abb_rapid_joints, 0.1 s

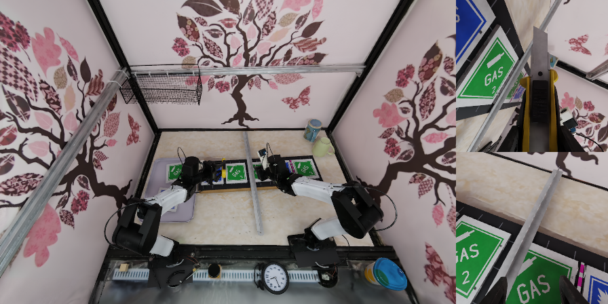R joints 28 81 36 11 7 3, 355 -138 108, 78 28 -57, 35 -93 3, 54. L joints -24 85 39 23 32 -97, 336 56 155, 49 -80 -35, 46 -10 88, 40. Camera -148 54 902, 61 -4 -79, -10 -99 -3
T_ROB_R: MoveAbsJ [27.7,81.0,35.6,10.6,6.7,2.7], vmax, fine, tool0;
T_ROB_R: g_MoveTo 54.1;
T_ROB_L: MoveAbsJ [-24.4,85.4,38.9,22.5,31.8,-96.9], vmax, fine, tool0;
T_ROB_L: g_MoveTo 39.7;

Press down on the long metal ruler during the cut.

T_ROB_R: MoveAbsJ [28.1,81.4,35.7,10.3,7.3,3.3], vmax, fine, tool0;
T_ROB_R: g_MoveTo 55.3;
T_ROB_L: MoveAbsJ [-24.5,85.3,39.0,22.7,31.6,-97.1], vmax, fine, tool0;
T_ROB_L: g_MoveTo 0.0;
